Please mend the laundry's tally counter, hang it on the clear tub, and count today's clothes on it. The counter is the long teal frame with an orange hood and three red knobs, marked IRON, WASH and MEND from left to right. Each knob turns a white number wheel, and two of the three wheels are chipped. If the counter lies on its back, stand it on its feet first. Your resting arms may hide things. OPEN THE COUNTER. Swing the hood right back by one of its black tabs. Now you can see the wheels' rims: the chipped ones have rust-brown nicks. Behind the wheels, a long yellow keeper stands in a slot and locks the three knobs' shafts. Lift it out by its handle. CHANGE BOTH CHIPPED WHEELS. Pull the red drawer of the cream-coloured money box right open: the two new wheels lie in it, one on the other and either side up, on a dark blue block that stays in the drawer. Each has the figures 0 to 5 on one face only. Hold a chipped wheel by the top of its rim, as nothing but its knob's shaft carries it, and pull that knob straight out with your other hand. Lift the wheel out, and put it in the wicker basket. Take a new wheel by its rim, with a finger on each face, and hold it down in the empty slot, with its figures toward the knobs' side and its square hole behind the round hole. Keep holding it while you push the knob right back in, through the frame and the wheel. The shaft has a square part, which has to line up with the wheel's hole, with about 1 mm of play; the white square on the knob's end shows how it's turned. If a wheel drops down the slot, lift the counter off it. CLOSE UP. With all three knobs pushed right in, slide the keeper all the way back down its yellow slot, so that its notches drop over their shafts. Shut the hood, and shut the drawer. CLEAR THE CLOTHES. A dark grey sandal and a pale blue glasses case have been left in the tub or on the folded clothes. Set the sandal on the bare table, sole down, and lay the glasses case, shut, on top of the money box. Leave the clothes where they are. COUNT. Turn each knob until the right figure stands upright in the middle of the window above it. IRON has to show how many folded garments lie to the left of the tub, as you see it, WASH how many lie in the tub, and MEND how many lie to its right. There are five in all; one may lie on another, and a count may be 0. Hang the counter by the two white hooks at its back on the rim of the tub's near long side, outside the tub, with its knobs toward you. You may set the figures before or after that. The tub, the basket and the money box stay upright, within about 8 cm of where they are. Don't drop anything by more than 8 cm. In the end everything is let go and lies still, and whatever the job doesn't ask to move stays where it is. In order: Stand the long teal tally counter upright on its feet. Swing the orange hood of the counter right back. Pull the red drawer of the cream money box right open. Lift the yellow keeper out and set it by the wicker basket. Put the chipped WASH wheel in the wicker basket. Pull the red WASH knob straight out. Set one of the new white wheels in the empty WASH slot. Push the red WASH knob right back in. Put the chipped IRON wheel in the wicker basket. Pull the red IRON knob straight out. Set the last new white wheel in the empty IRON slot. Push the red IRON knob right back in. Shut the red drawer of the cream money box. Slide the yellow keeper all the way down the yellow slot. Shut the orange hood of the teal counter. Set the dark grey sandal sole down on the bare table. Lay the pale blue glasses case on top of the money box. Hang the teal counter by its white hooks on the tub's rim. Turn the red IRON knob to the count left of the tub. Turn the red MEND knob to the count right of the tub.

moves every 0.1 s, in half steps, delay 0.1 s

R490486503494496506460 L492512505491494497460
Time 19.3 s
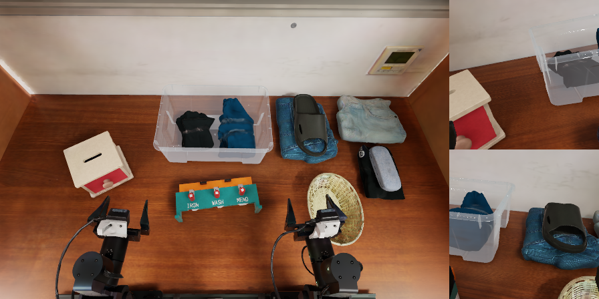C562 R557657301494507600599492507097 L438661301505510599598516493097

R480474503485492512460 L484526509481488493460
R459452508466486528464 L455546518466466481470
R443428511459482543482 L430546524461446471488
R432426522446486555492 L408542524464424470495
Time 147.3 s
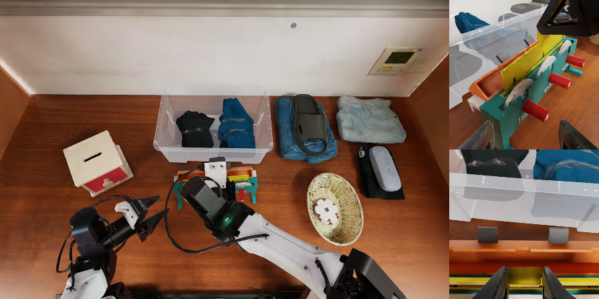C562 R496668321496561579600497507022 L460671301576522561563498422045

R500492500
R500492500
R498494499
R498494499
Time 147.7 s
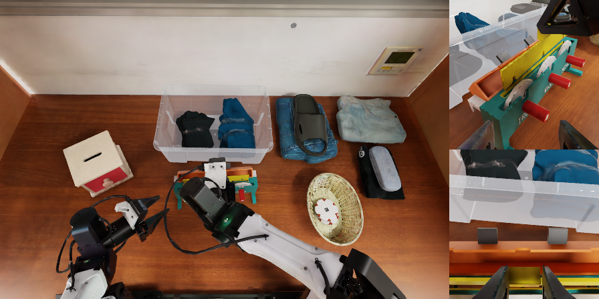C562 R495667321496560580600498507022 L460671301576522561563498422045

R500494500
R500494500
R500494500
R500494500
R500496500
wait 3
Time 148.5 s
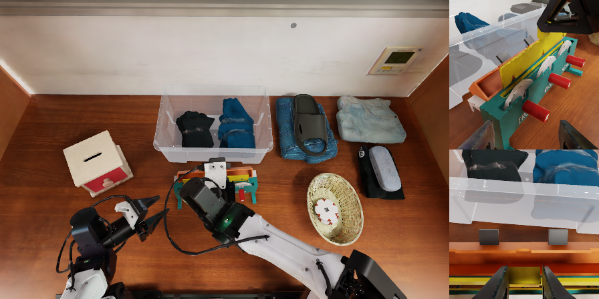C562 R495667321496560580600498507021 L460671301576522561563498422045

hold
R502508501
R503516499499502502490
R505518498
R504520499
R502520501
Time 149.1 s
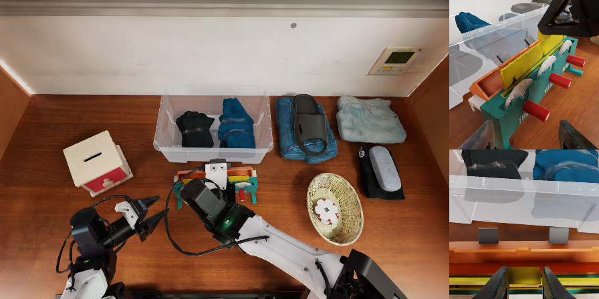C562 R496668321495559580600499507021 L460671301576522561563498422045

R502522501
R502526501498500499490
R502530501
R502530501
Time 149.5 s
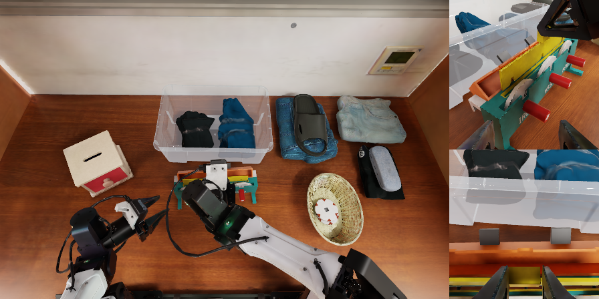C562 R495669321494558581600501506021 L460671301576522561563498422045

R502526501
R502524501
R502524501
R502524501
R502524501
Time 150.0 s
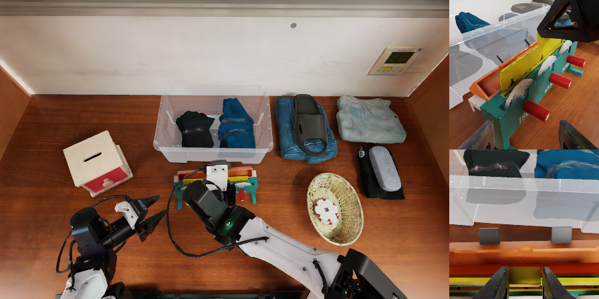C562 R495669321494558581600501506021 L460671301576522561563498422045

R502522501
R502516501
R501516498
R501512498
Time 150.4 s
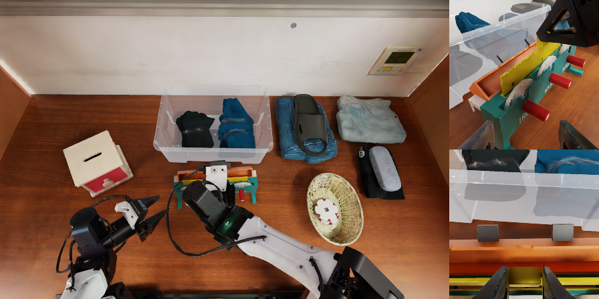C562 R495672321495559580600500507021 L460671301576522561563498422045

hold
hold
R497494501
R497494501
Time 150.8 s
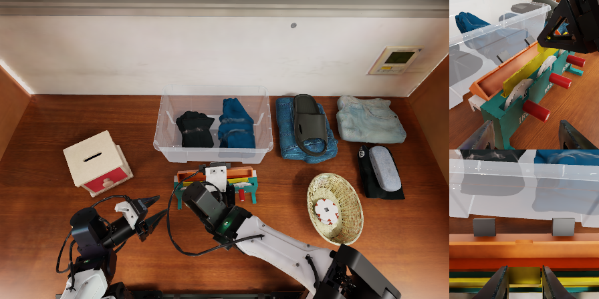C562 R495672321495560580600499507022 L460671301576522561563498422045

R497494501
R497494501
R499494502
R499494502
R497494501
R498494499
R498502499
R499508502
R500510500
R503518499
R503524499
R501526498
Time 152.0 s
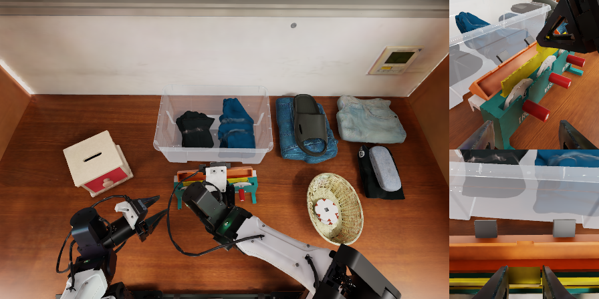C562 R495673321494558581600501506022 L460671301576522561563498422045

R501530498
R499534497
R499534497
R499530496
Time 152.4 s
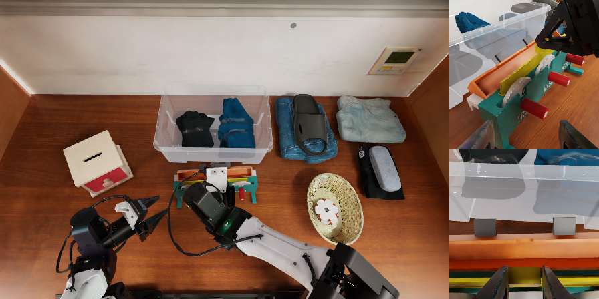C562 R495674322495558581600501506022 L460671301576522561563498422045

R501522496
R501518498
R501518498
R501518498
R501516496
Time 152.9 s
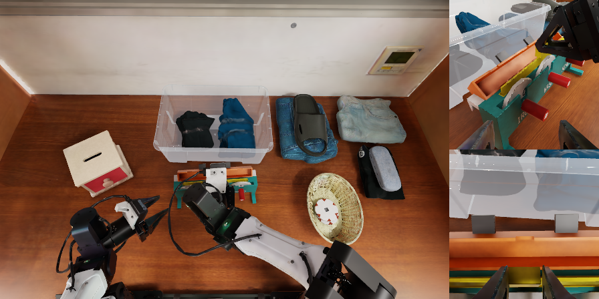C562 R495676322495559581600500506022 L460671301576522561563498422045

R501510498
hold
hold
hold
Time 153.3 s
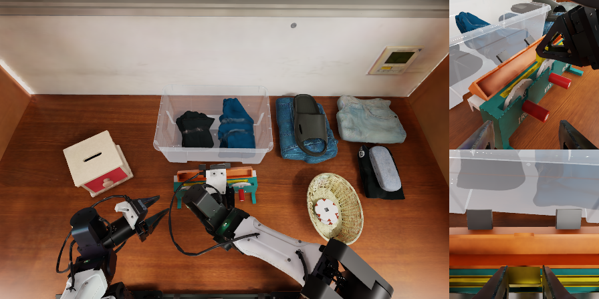C562 R495677321495560580600499507022 L460671301576522561563498422045

R498498499502500501523 L499498502
R497498501501498503523 L499496502502500501500
R499488485502498501515 L481480512506492502500
R499482468 L463464521508486503500
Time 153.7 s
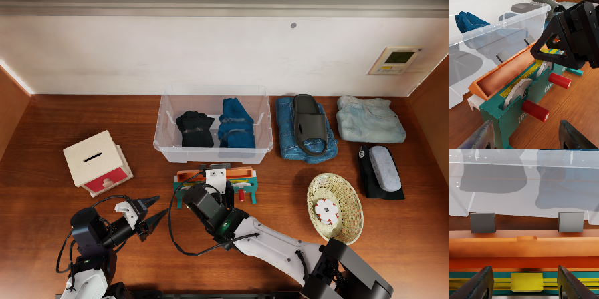C562 R495677321494559581600501507043 L459671301575522562564498423045

R501466449 L427436531509470505500
R503448439507502505500 L399408538512458509500
R511444446508506507500 L387392525510450512500
R518452456509510505500 L387394508507448511500
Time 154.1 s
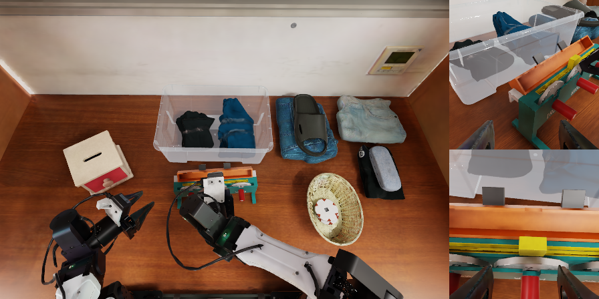C562 R494674312492561579599499511043 L445662304559524577580495440045

R518466474508510503500 L415418495503458510500
R513474488508510503500 L439440491499470508500
R511478498508508503500 L468462495502484507500
R509478499508506503500 L482470502505494508500
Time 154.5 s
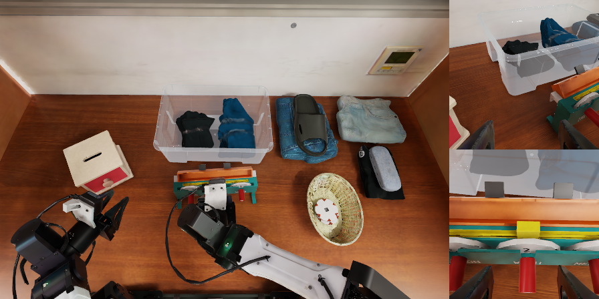C562 R495672309494560579600499508043 L434654302542527587591495458045

R507480498506504502500 L492476504505498508500
R507480498506504502500 L494476504506500506500
R505484498506504502500 L494476506506500506500
R504488499 L495476507506500506500
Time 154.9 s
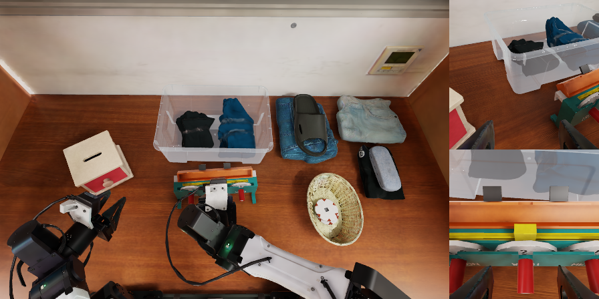C562 R496670309495559581600500507043 L433653302541527587591496459045

R503494499 L496480505504500506500
L499490504
L499496502
hold
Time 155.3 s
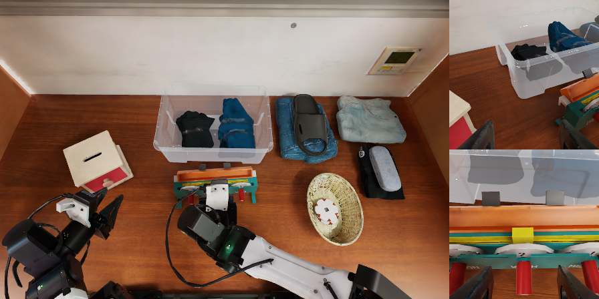C562 R496670309496558582600500506043 L432651302540527588591499459045

hold
R489514502496498499531
R477526505492498497531
R457548508486498497514
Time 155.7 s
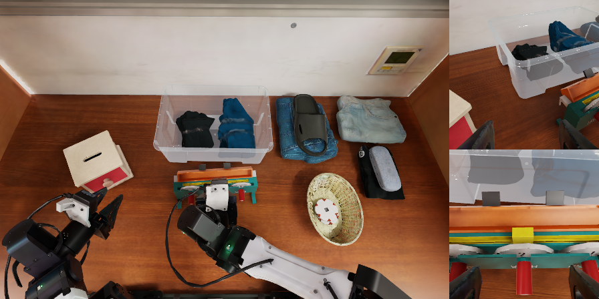C562 R496671309496558581600499506073 L432651302540527588591499459045

R436564511480498497500
R432556512480498501500
R438546507483498507500
R456526505488498509500
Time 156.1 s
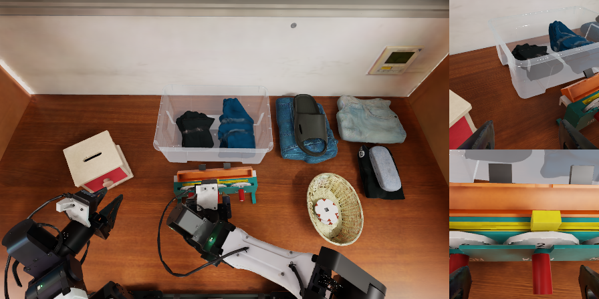C562 R490680310499565576600495505073 L432651302540527588591499459045

R469514504491498507500
R477508511494498506500
R477508517496498505500
R479512522
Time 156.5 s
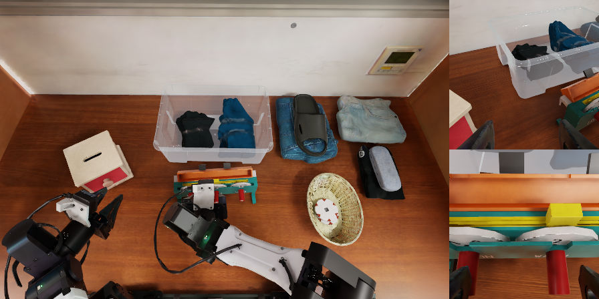C562 R488682310498567574600497506073 L432651302540527588591499459045

R479512529
R480508533
R481506536
R480506533
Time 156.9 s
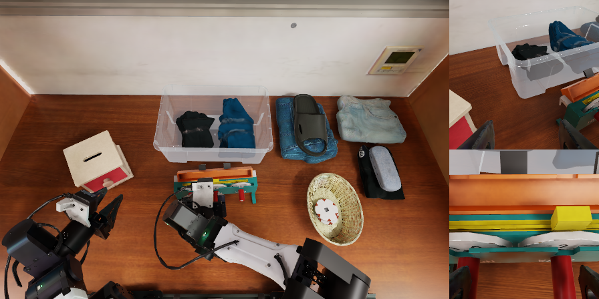C562 R488683312498567574600497505073 L432651302540527588591499459045

R480508533
R482506527
R482506521
R482504519
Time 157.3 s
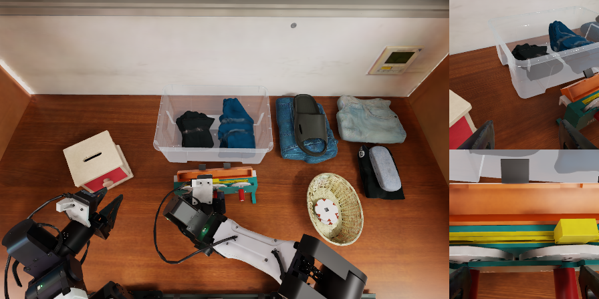C562 R487683314498567574600497505073 L432651302540527588591499459045

R482504519
R482506515
R482504508
R487502495
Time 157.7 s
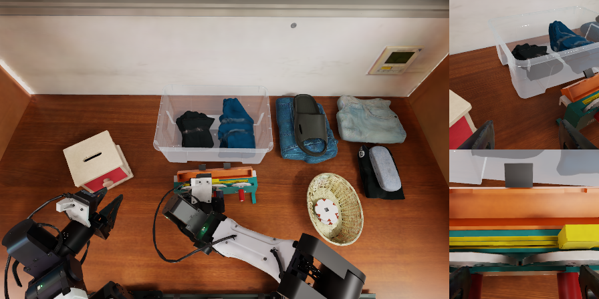C562 R486683315497567574600498506073 L432651302540527588591499459045

R488494485499496504500
R494490475
R498486463497498501500
R527486472499502502500
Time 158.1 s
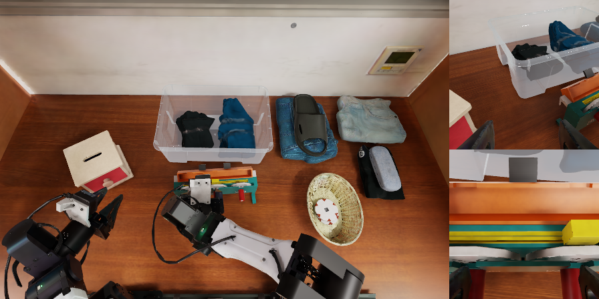C562 R486683311497568573600497507073 L432651302540527588591499459045

R553490487
R585496499
R601498509
R590500509
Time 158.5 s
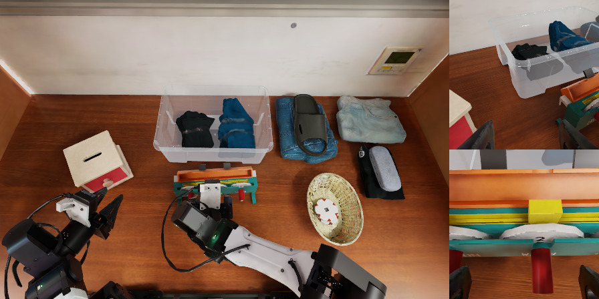C562 R497682311498567574600499504073 L432651302540527588591499459045

R566500505498492499500
R532504499496490499500
R514506497494492498500
R501508503496494499500
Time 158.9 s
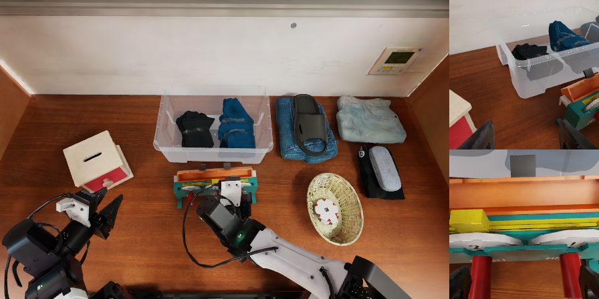C562 R505681312497567574600499505073 L432651302540527588591499459045

R501508509
R501510515
R500512519
R497516520
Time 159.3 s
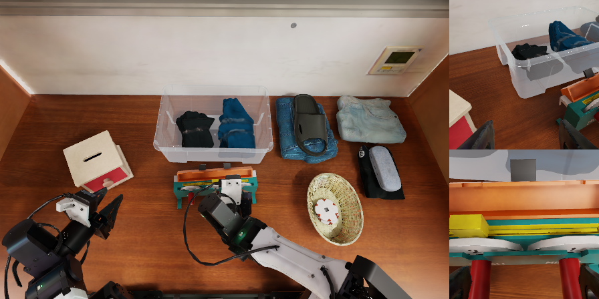C562 R506682314497567574600499505073 L432651302540527588591499459045

R494514521
R492510523
R489504524
R486500521
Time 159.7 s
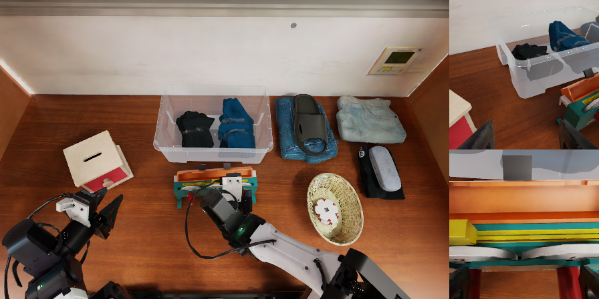C562 R507684316498568573600497505073 L432651302540527588591499459045

R486496516
R487496512
R490496511
R489496507501496504500
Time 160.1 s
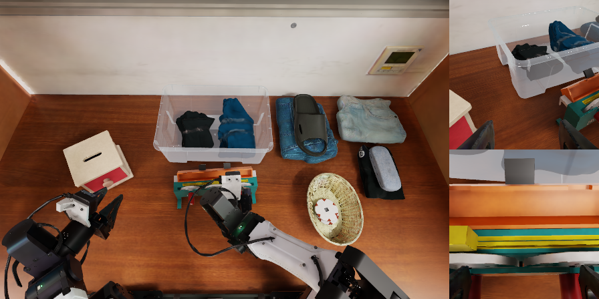C562 R506684316498568573600497505073 L432651302540527588591499459045

R489496502501496504500
R491492490
R494488481
R495480473503498503500
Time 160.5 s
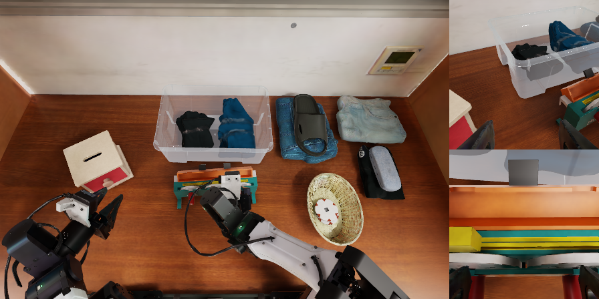C562 R506684316497568573600498506073 L432651302540527588591499459045

R496474464504498506500
R501450479506504506462
R511432493507510505462
R504426548490510505482
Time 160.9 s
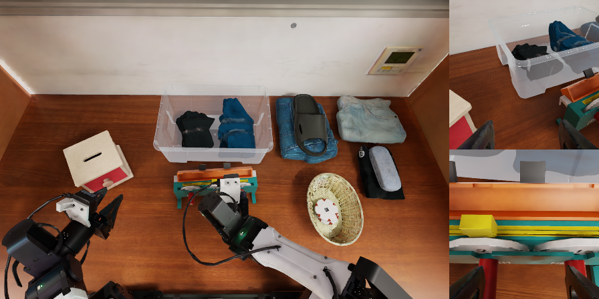C562 R506678313497569572600498507036 L432651302540527588591499459045

R492418599474508508500
R483450617455504507500
R475498597438492505500
R469528568430486507500
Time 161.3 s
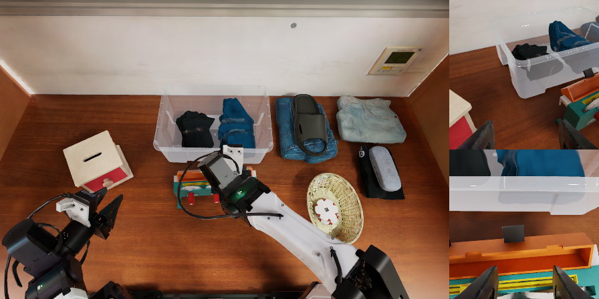C562 R507669329503582556600497499036 L432651302540527588591499459045

R466532552427486508500
R469534532435486510500
R472536518441488511500
R478540501458490510500
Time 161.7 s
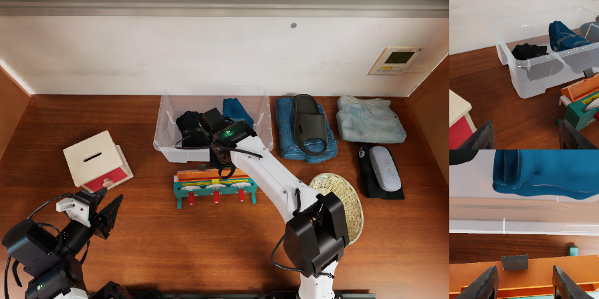C562 R506675336503598518600496504036 L432651302540527588591499459045

R480542497477492511500
R486530491488494509500
R493518491492496505500
R496516492492496504500
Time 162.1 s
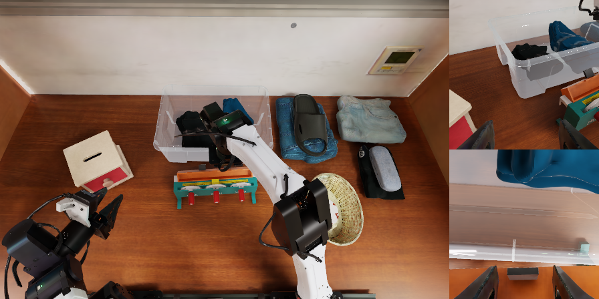C562 R504678336500599513600499506036 L432651302540527588591499459045

R498516493493498502500
R498516493493498502500
R500516494493498502500
R500516494
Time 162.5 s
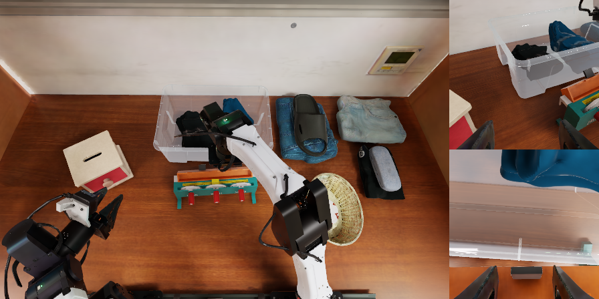C562 R504678336499599512600500507036 L432651302540527588591499459045

R502514494
R501510496
R501506496
R501504496
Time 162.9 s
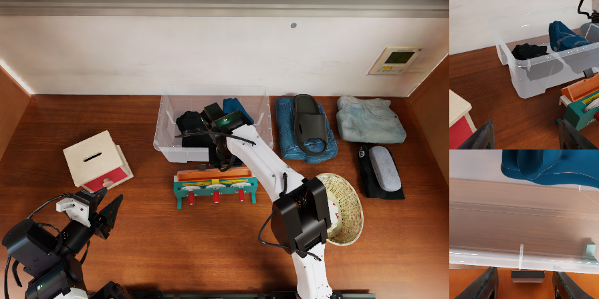C562 R504680335499600510600501507036 L432651302540527588591499459045

hold
hold
hold
hold
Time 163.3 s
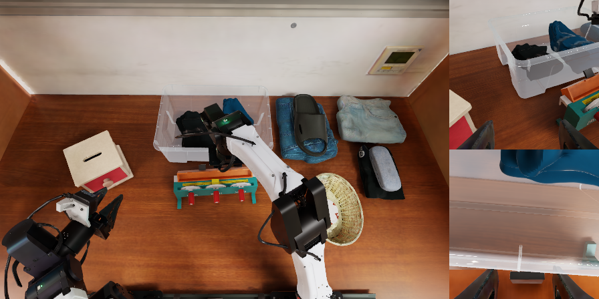C562 R504680335499600509600500507036 L432651302540527588591499459045

R502500494498500499478
R504500489496500499478
R505496481505500498489
R506492470517500500492
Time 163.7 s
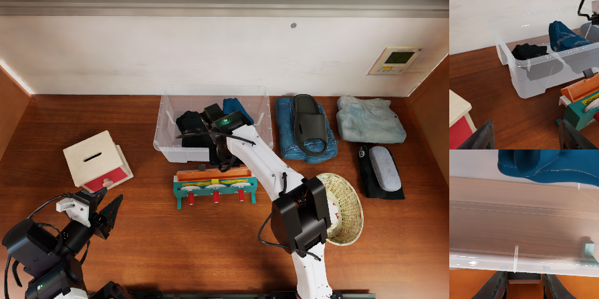C562 R504680335499599510600501507022 L432651302540527588591499459045

R511490464534500500492
R512488460546500497492
R513490458551502495490
R515492459554504496490
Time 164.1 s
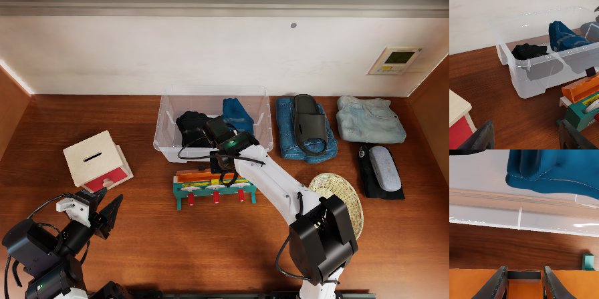C562 R504677334495592539600502509022 L432651302540527588591499459045

R516498457554504496490
R516504455554504496490
R516510455553506494490
R516516455553506494490
